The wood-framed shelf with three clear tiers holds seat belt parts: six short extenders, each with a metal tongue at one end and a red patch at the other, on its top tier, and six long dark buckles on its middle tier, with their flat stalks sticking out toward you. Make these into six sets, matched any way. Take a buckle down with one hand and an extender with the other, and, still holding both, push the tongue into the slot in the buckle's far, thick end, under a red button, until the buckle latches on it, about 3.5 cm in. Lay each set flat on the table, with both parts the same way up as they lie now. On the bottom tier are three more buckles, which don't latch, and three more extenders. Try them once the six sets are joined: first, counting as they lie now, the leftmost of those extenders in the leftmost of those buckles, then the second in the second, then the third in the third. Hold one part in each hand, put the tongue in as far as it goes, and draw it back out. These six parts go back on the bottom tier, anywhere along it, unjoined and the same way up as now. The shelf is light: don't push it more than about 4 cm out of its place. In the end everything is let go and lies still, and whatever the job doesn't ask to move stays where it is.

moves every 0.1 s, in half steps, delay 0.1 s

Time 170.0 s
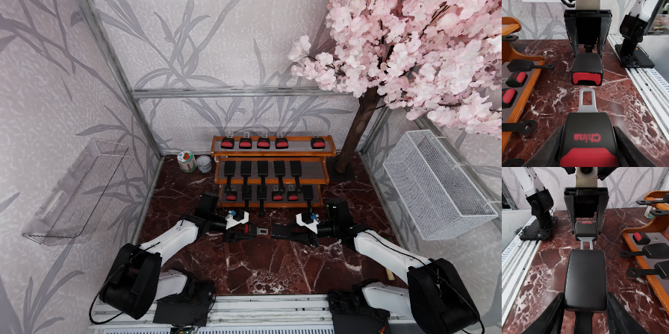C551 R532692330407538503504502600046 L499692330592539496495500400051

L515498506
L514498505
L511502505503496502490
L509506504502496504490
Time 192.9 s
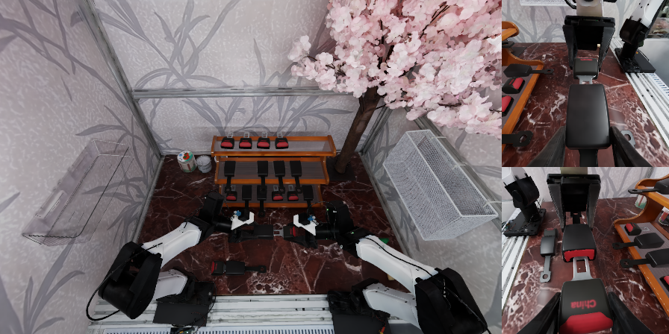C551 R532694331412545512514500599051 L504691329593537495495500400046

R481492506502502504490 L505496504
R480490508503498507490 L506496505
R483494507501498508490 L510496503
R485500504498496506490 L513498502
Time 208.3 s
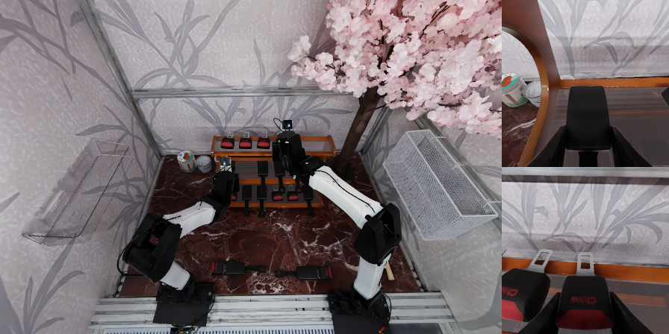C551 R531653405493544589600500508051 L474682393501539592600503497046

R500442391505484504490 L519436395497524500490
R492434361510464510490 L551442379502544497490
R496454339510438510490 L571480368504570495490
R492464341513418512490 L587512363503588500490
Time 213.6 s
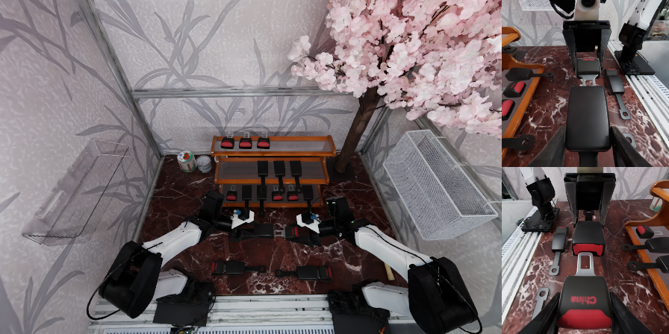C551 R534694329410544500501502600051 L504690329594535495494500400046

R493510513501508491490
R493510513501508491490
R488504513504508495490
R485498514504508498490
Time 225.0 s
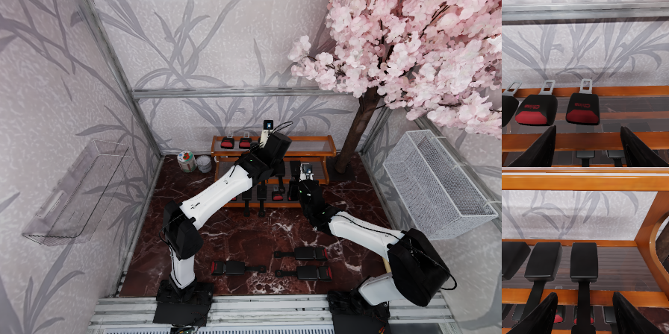C551 R549679380497537593600500503063 L512643395500543590600503498068

hold
hold
R494502518505500504500 L508504520502510497500
R489502539511498505500 L513506539507520493500
R489514556509496504500 L511522557505518494500
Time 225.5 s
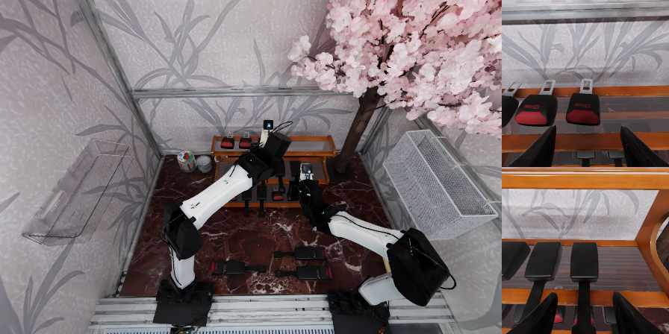C551 R549680381497538593600500503063 L511643396501543590600503498068

R492516566508496503500 L506538564502512497500
R499510556506500502500 L509538549500508500500
R500506542506502502500 L510536534499506502500
R498496523 L512520518500506500500
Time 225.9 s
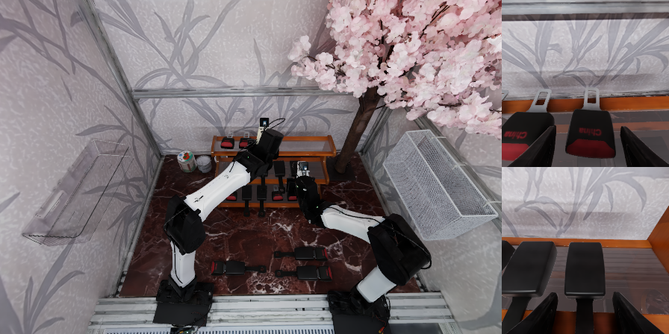C551 R549686389497538592600499503063 L510649405502543590600502496068

R499494514 L510506510501506498500
R500494507 L509500504501506498500
R500494507 L509498504501506498500
R500494507 L509498504501506498500
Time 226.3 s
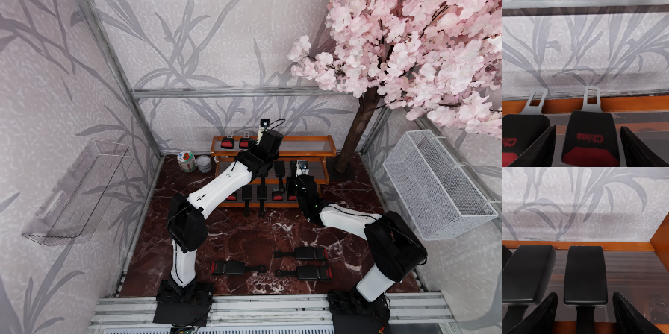C551 R548686391498537593600499503063 L510650406502544590600503497068

R500494507 L509498504501506498500
R500494507 L508498503501506498500
R499496504 L506498502
R499496502 L504500501
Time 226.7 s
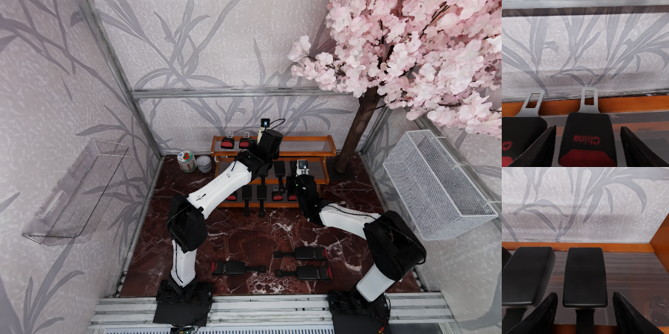C551 R549686391498537593600500503063 L511650406504544590600503494068

hold
hold
hold
L498504499
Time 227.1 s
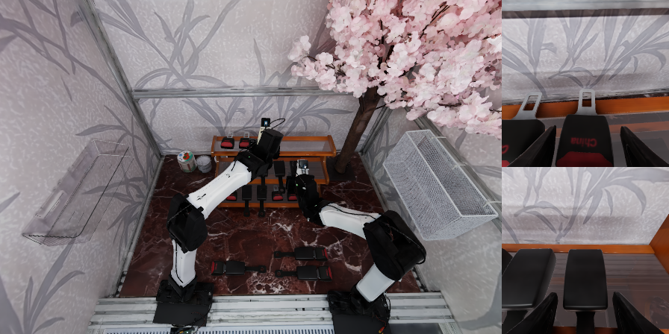C551 R548686392498536593600500503063 L511650406505543590600502493068

L498504499
L498504499
L498504499
hold
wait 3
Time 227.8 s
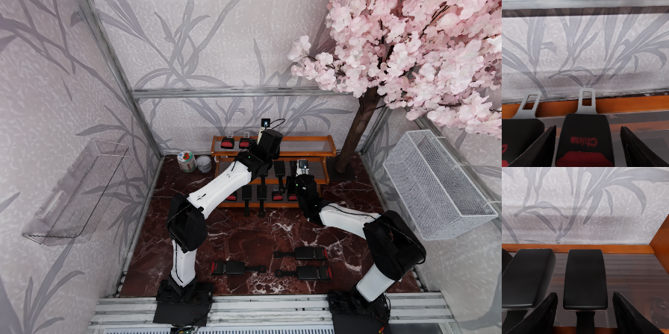C551 R548686392498536593600500503063 L511650406505543590600502493068

hold
R500500500498500499460 L498500499500500500460
R500500500498500499460 L498500499500500500460
R500500500498500499460 L500498500500500500460
R502500501498500499460 L498498499500500500460
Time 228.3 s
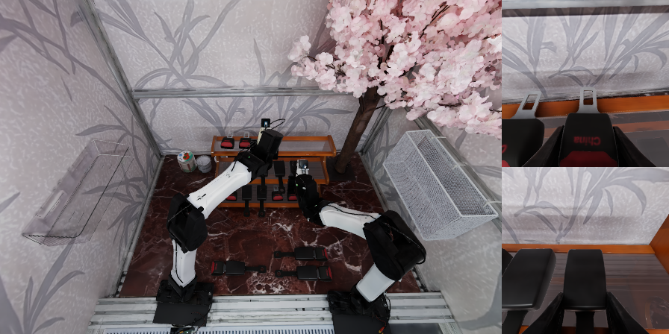C551 R548686392498536593600500503046 L511651406505543590600502493051

R502500501498500499460 L498498499500500500460
R505492494494500498490 L494486491498498503490
R507482487491502496490 L488474482496496505490
R508462459489500495490 L489456450498498503490
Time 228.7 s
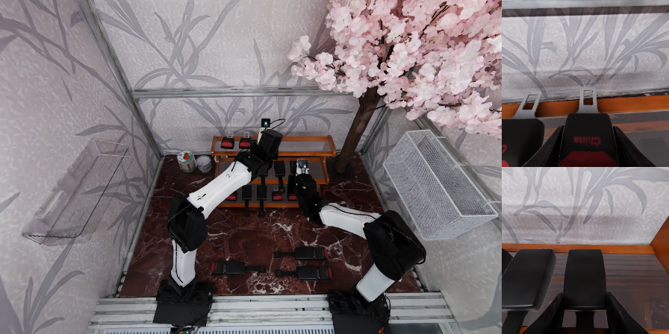C551 R548685392498537593600499503046 L511651406505544590600503493051

R508442431492500494490 L492438423
R493428401496480499490 L502432385506522495490
R475428378500460503490 L512428361511542488490
R465456361498434503490 L507442347513568485490
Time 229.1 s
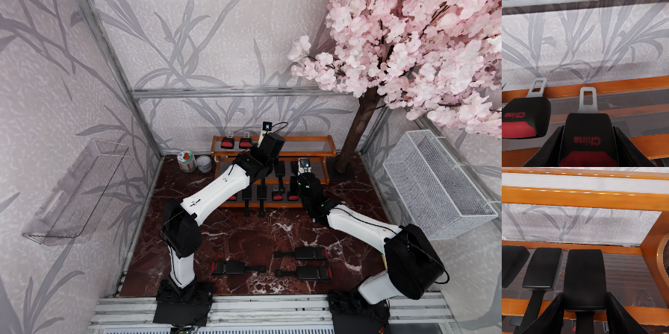C551 R548676382493540592600498508046 L511649395508548588599506488051

R455476354498414503490 L511452352515588483490
R451498363500406503490 L510482357516600485490
R451510370502400504490 L511500362516604485490
R458532384505402504490 L503522374518604486490
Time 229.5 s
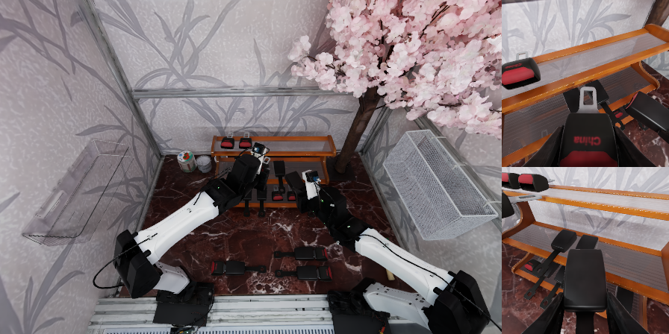C551 R543669362459538583590501544046 L507651370542548577587502451051

R463544387506400505490 L503532376521606485490
R466556387505400504490 L499546378521608485490
R470550385508400506490 L496554376519608484490
R474544385509400509490 L490560377517606483490
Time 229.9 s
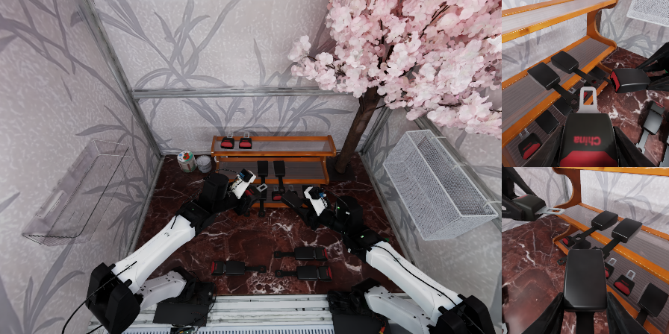C551 R542679349429540558564503577046 L500667353571549551559498419051

R478546383509402509490 L485564373517606483490
R480552392504408508490 L484560382517598483490
R482558395501414508490 L481560390516592482490
R470544426504436505490 L503554421514572488490
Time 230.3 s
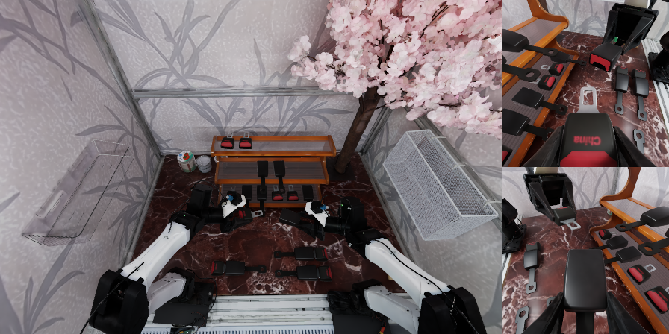C551 R540687337411539525528502596046 L494683339587546518521497402051

R459522458509456504490 L521544446513552492490
R456500476508474506490 L537516463510534493490
R457494481503484507490 L543496472504520491490
R471490489501492506490 L532484483503512490490
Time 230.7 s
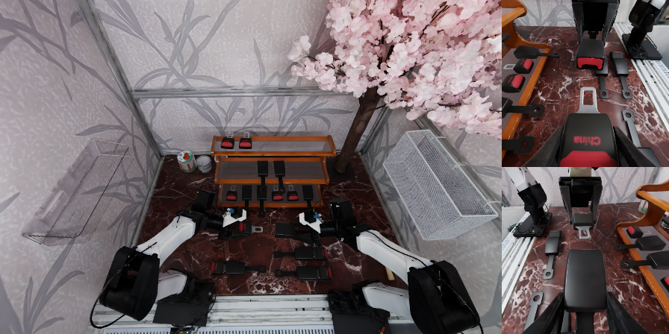C551 R534694331408540506507501600046 L495693332588547499499500400051

R485492494499496504490 L520482492500506490490
R495498496 L512482497499504492490
R496500495 L509484494497504493490
R496500495 L509486491497504493490
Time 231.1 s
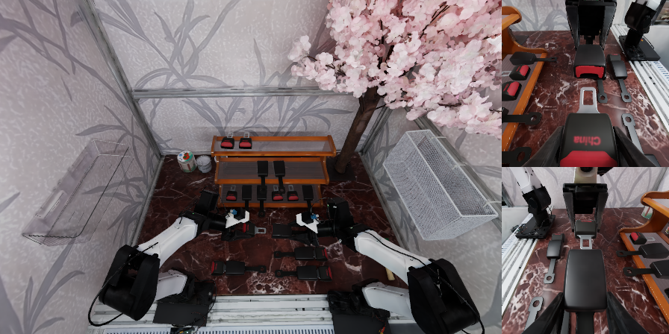C551 R532693331408538505505499600046 L497692331589546498497501400051

R496500495 L509486491497504493490
R497502493 L509488491499506494490
R499502494 L506488492499506494490
R499502494 L505490494
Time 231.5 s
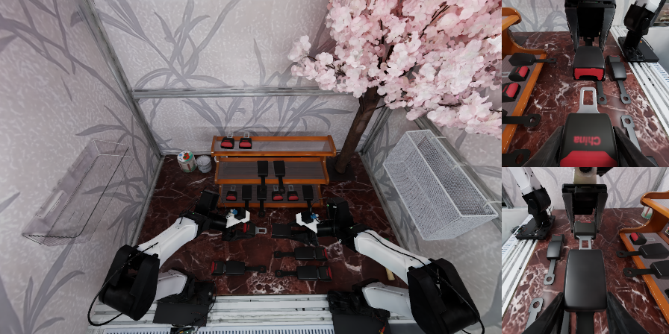C551 R532692331408538505505500600046 L498692331589545497496500400051

R499502494 L502492497
R499502494 L501494498
R501502496 L500496500
R501502496
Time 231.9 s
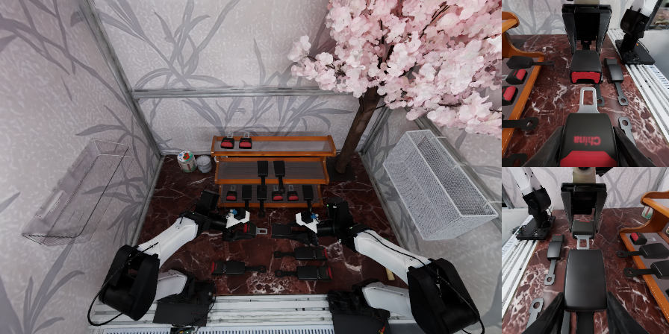C551 R532692331408538505505501600046 L498691330590543495495500400051

R501502496
R501502496
hold
hold
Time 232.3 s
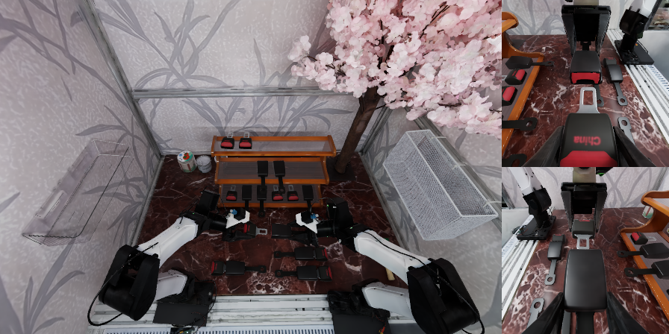C551 R532693331408538504505501600046 L498691330590543495494500400051

hold
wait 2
L505506506501494506490
L511510513502490511490
L516508512503492510490
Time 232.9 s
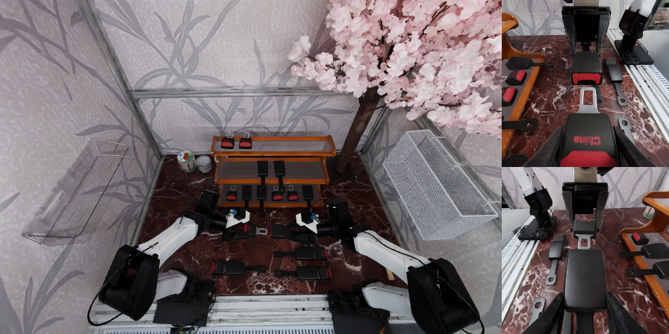C551 R532693330407538504504501600046 L499691330590543494494500400051

L516504512503492507490
L515500513504492505490
L513500512504492505490
L512504514505492506490
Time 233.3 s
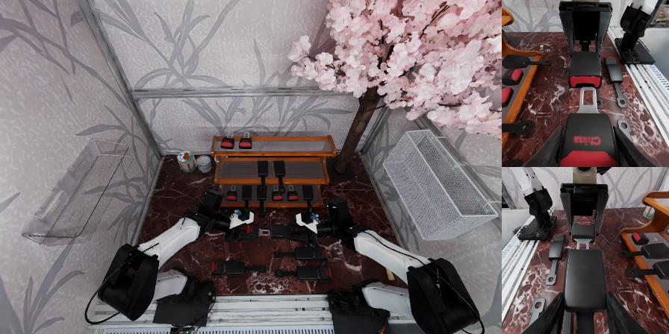C551 R532693330407538504504501600046 L501691329589546494494499400051

L509506514505490506490
L509506514507490507490
L509506514505490506490
L515500513506492505490
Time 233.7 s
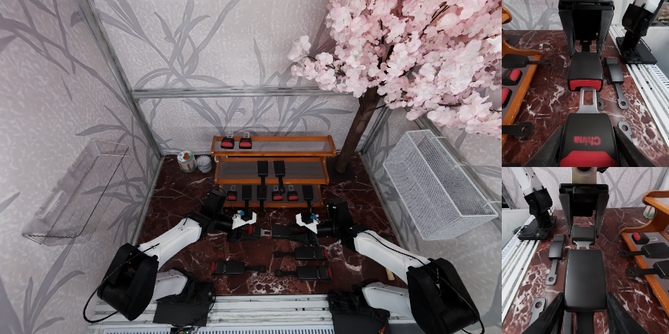C551 R532693330408538503504502600046 L503692329588547495495499400051

R499496502 L517494515507492500490
R496496502 L521490515509494494490
R493496503 L525488516509496487490
R490496503 L519498511508498489490
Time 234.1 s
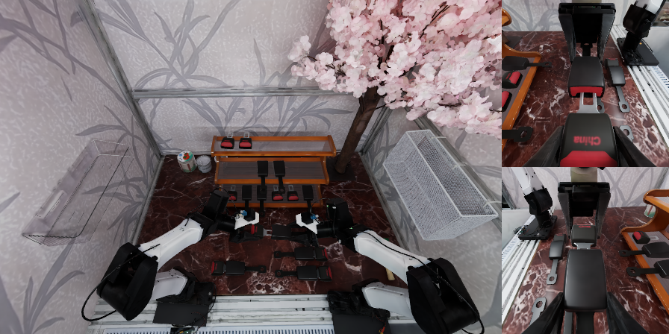C551 R532693330407538503504502600046 L506691329588547496495500400051

R488500503 L514510505504498491490
R483498503500500500490 L516502499504500491490
R480494500502498501490 L521494498505504489490
R480488500504496505490 L521486498508506489490
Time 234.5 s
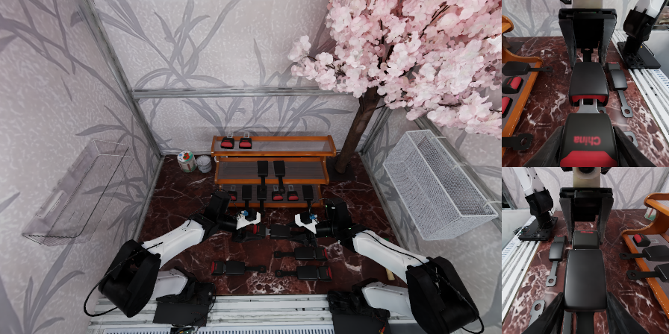C551 R530693330407537503503501600046 L507691329590544496495501400051

R481484499505496506490 L522478496511506485490
R484484498505496506490 L518480498511506488490
R484484498506496505490 L518478498511506488490
R484482498506494505490 L518478498512506487490
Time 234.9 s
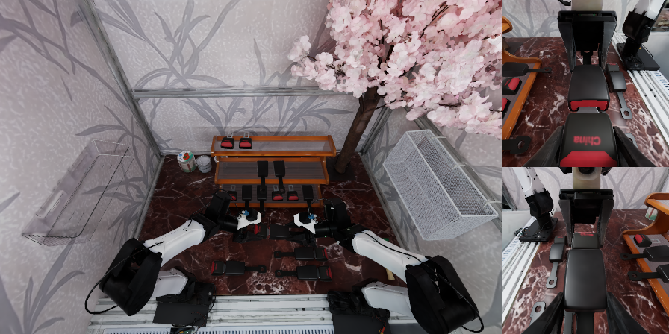C551 R530693330407537502503502600046 L508691329590543495495500400051

R484482498506494505490 L518478498512506487490
R489490502504498501490 L510490503509502491490
R495498504501502498490 L504502505507498497490
R504502505500504497490 L495510506504494501490
R510508507498506496490 L486516509502492504490
R510508507498506496490 L487516508502492504490
R508508503498504496490 L488516506502494504490
R506508502498504496490 L489516505502494504490
R506508502498504496490 L489516505500494503490
R506508502496504495490 L489516505500494503490
R506508502496504495490 L489516505499492504490
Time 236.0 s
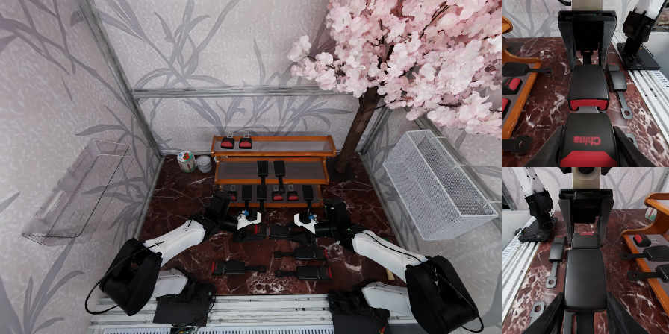C551 R530693330407537503503502600046 L508691329590543495495500400051

R506506502498504496490 L491514506499494504490
R505506504498504496490 L491514506499492504490
R505506504498504496490 L491512506498494506490
R505506504498504496490 L491512506498494506490
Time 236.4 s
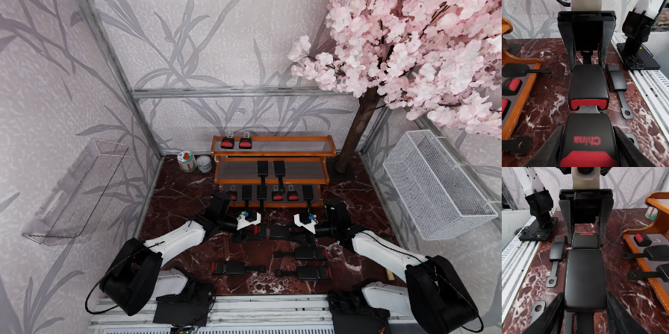C551 R530693330407537502503502600046 L508692329591542496495501400051

R505504504498504496490 L491512506498494506490
R505506504498504496490 L491512506498494506490
R505504504498504496490 L491512506498494506490
R505504504498504496490 L491512506498494506490
R505504504498504496490 L491512506498492506490
R505504504498504496490 L491512506498494506490
R505504504498504496490 L491512506498494506490
R505504504498504496490 L491512506498492506490
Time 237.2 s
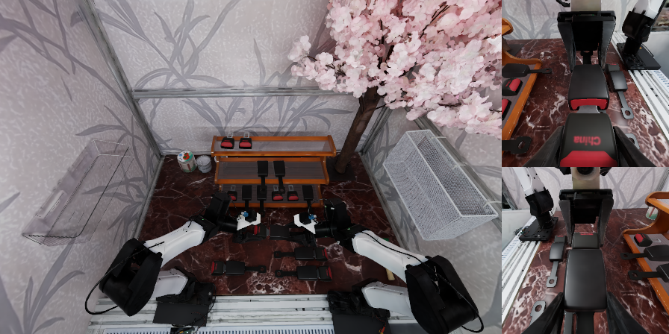C551 R530693330407537502503502600046 L508692329591542496495502400051

R505504504498504496490 L491512506498494506490
R505504504498504496490 L491512506498494506522
R505504504498504496490 L493512507496494505522
R505504504498504496490 L493512507496494505519
R498492503 L500506497
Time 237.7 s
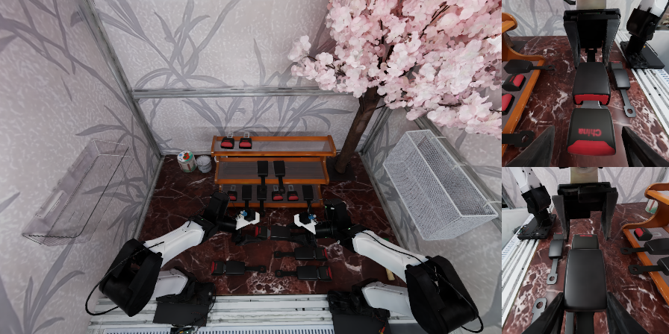C551 R531695330408540503506505600046 L507693330590543498498501400071

R493486503506498505490 L505500494
R493484503508498506490 L505498494
R483492517514502508490 L493488493492498504500
R474500533522506511490 L480478490486494509500
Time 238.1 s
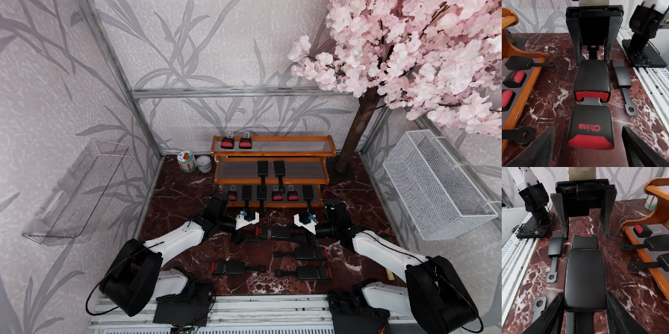C551 R531695330409541504507505600046 L506694330589545499499500400071

R425508535519512514490 L469436502486468512500
R382514533515514516490 L464398519489442512500
R348520523510514517490 L462364532498418506500
R340520523507514517490 L463354545500402503500
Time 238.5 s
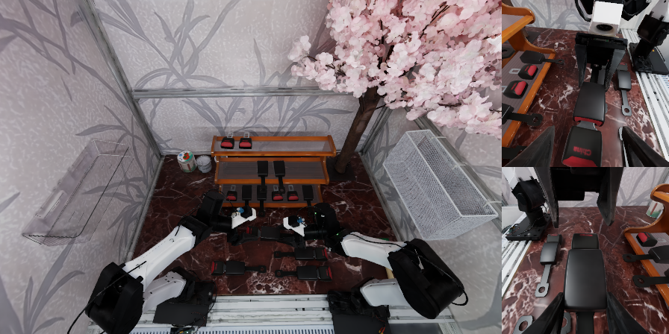C551 R519701330408538505505500600046 L502683330587548512515499401071

R344522521505512516490 L467368573500400497500
R346514522508510516490 L468382605501400496500
R384512517510506517490 L465404647503400492500
R419518506510504517490 L465420672506402492500
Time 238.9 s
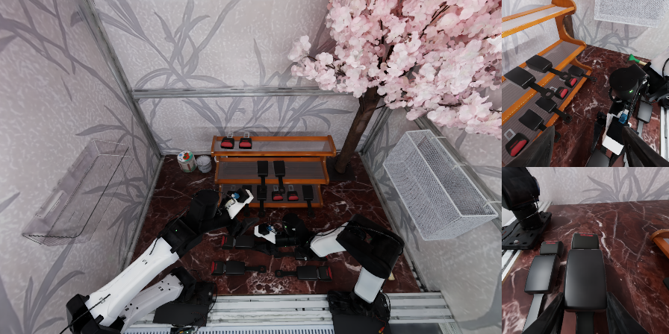C551 R495711327408539501502503600046 L499660338575545549554503416071

R461526499508502513490 L462432679505402494500
R478528496507500510490 L459426680510402493500
R485518497506498509490 L455420678513404492500
R487514493506496509490 L451418674515404493500
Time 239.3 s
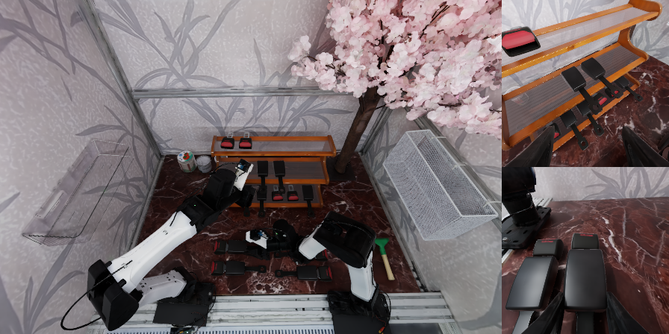C551 R490719325408538499501503600046 L496656364544550575585504447071

R489512495504498508490 L459428656512416494500
R492514494504498505490 L465442633508428496500
R492506494504498505490 L480454592508452496500
R491500496504498505490 L493462564506470495500
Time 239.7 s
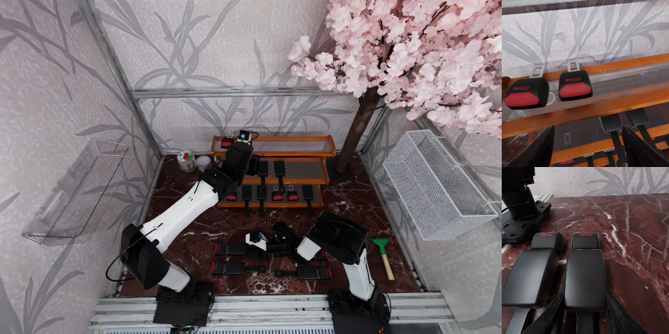C551 R489723325408538499500503600046 L494647388514546588598505482071

R492500497504498505490 L494474535506484495500
R492500497 L494480523505490496500
R492500497 L492488514504492498500
R492500497 L495488514504492498500
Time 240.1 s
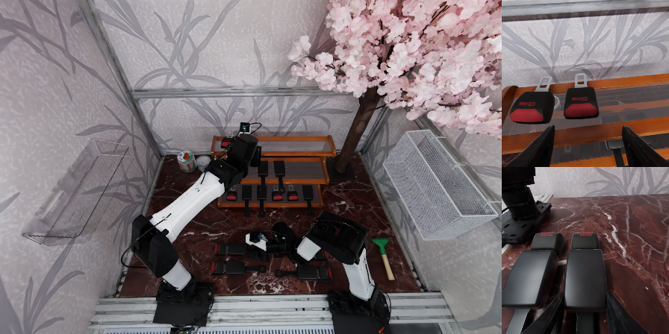C551 R489723325407538499500503600046 L494645393508545589599504489071

R492498497 L495486514504494498500
R494496498 L497486515505494496500
R497496500 L496488512504494498500
R498496503 L499494509
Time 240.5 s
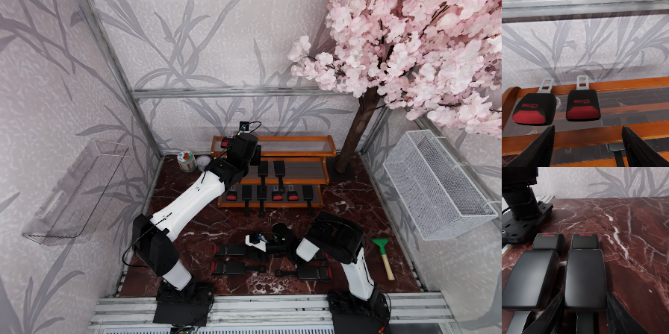C551 R489723324407537498499502600046 L493644394506545589600504491071

R498498503 L501494506
L500496503
L502496501
L503496500
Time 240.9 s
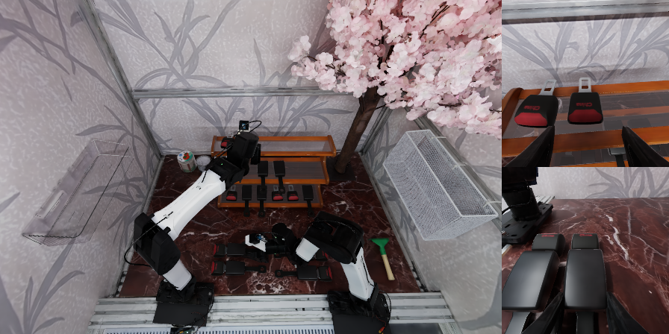C551 R488723324407536499499502600046 L493644395505544590600504493071

L503496500
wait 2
R500498500500500500514
R500498500500500500512
R500498500500500500511
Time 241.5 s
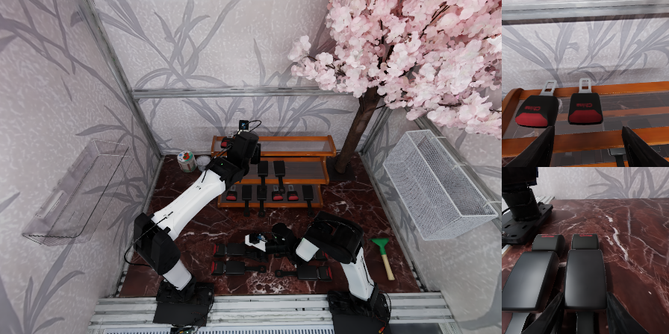C551 R488722324406535499499501600051 L493643395505544590600504493071

R506508499
R510516497495502494500
R510516497493502493500
R520508497491504489500
R528500498487508483500
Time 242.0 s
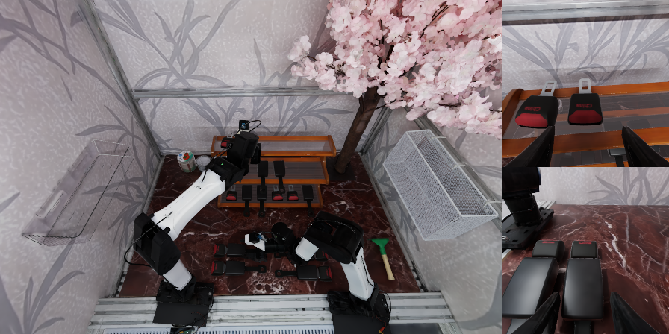C551 R487721324406534498498500600057 L493643395505544590600503493071

R545464523487526483506
R556432553490546483506
R572412592493572485500
R586412614495590484500
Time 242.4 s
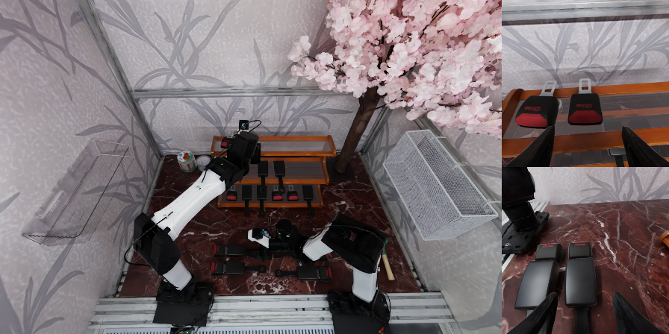C551 R493712327408537508509502600062 L493643395505544590600503493071

R596424619492598484500
R604432619490600483500
R603438621492600487500
R600430624497600490500
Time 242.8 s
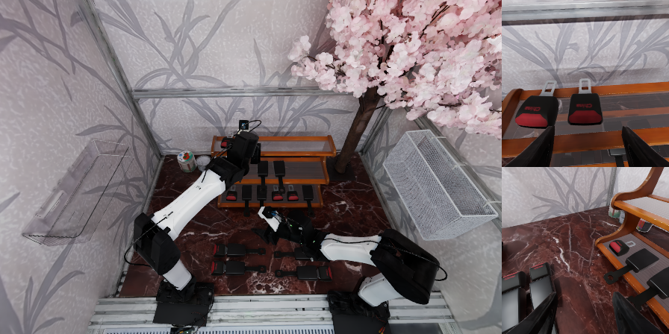C551 R504693343419538545549501587062 L493643395505544590600503493071

R600442621499600494500
R602452618501600496500
R606468613501600498500
R605478611501600498500
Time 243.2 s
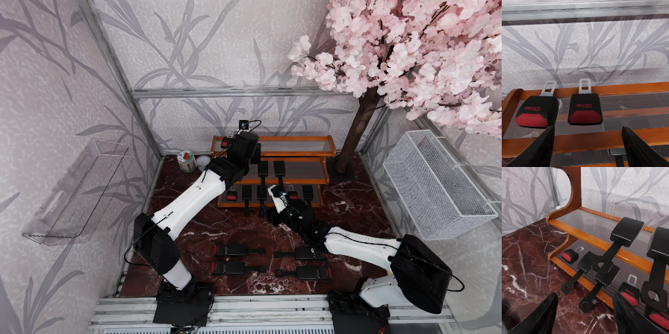C551 R516682360447538576582500557062 L493643395505544590600503493071

R597494605500596497500
R591500596499590494500
R563494573501564498500
R541490552502542501500
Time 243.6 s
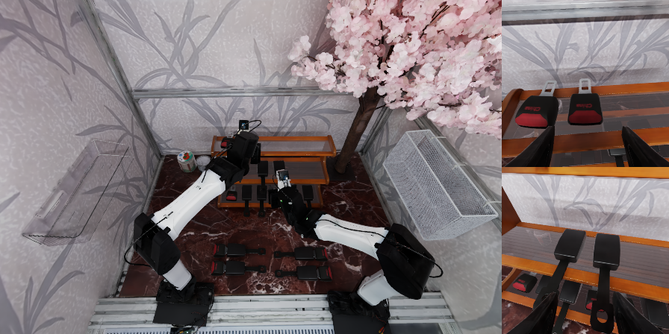C551 R526680375482538591598500520062 L493643395505544590600503493071

R526492529502524501500
R518496516500516500500
R516500509501512498500
R514502508500512497500
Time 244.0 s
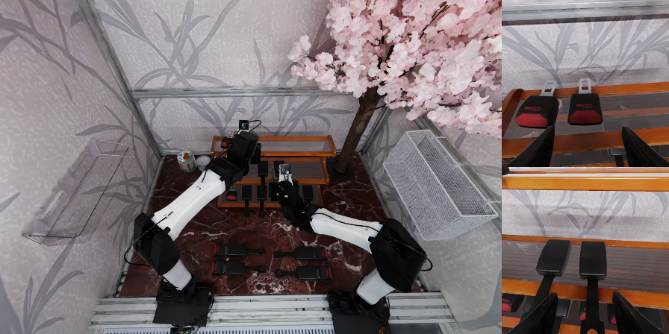C551 R529679379490538592599501510062 L493643395505544590600503493071

R514500508501510498500
R514500508501510498500
R511500505501508498500
R508500506
